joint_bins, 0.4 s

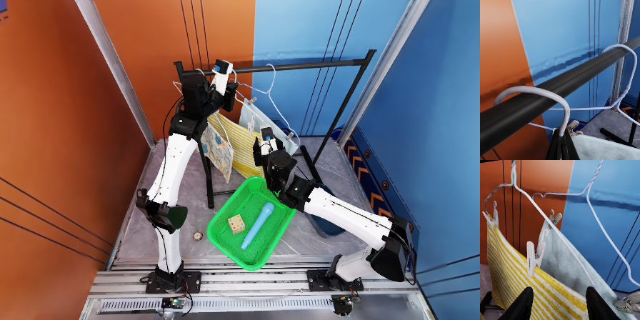R joints 51 85 76 10 45 -10, 369 -38 396, 100 9 1, 8 -98 18, 51. L joints -20 114 143 -29 15 6, 495 67 523, 81 -59 -1, -58 -80 -12, 3. Camera -129 54 877, 64 -1 -77, -1 -100 0

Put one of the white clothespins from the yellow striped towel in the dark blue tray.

132 138 128 133 130 128 138 128 131 135 124 128 128 0
